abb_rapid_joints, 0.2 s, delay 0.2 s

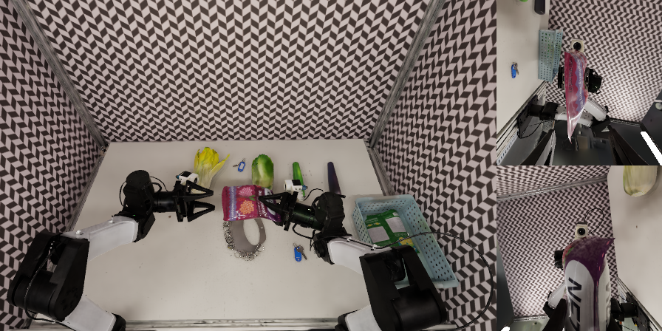R joints 14 85 30 58 -57 100, 310 -84 210, 34 94 1, -13 5 -99, 25. L joints -14 92 45 43 74 -97, 312 62 222, 3 -100 -2, 22 -2 98, 54. Camera -109 -48 883, 64 0 -77, -1 -100 -1
T_ROB_R: MoveAbsJ [13.6,85.0,29.6,57.5,-56.8,99.6], vmax, fine, tool0;
T_ROB_R: g_MoveTo 25.1;
T_ROB_L: MoveAbsJ [-14.4,92.1,44.5,43.2,73.8,-97.5], vmax, fine, tool0;
T_ROB_L: g_MoveTo 54.0;

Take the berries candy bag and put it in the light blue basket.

T_ROB_R: MoveAbsJ [3.6,67.5,21.7,42.3,-55.0,94.7], vmax, fine, tool0;
T_ROB_R: g_MoveTo 19.5;
T_ROB_L: MoveAbsJ [-9.1,84.0,43.6,25.4,71.2,-85.8], vmax, fine, tool0;
T_ROB_L: g_MoveTo 54.3;
